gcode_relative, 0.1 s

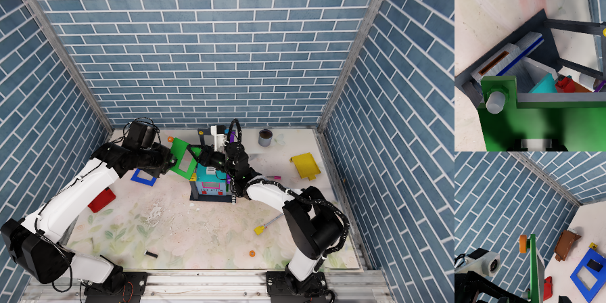R 376 44 279, 51 86 0, 53 -31 -79, 35. L 342 122 249, 51 -34 -79, 68 -41 61, 28. Camera -120 -86 875, 63 1 -78, 0 -100 -2

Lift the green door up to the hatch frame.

T1 G91 G1 X0.2 Y0.1 Z-0.6 A0.0 B0.0 C0.0 S36.0
T2 G91 G1 X0.0 Y0.0 Z0.0 A0.0 B0.0 C0.0 S0.0
